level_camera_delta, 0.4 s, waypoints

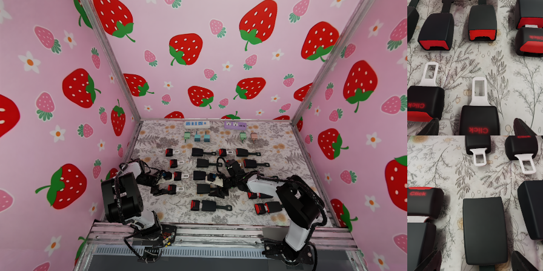R 30 855 333, -79 61 -1, 3 5 100, 67. L -187 835 343, 74 67 6, 5 4 -100, 72. Camera 903, -1 78 63, 100 1 0

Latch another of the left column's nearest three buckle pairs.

R487486509504494509499 L485509497495502503499
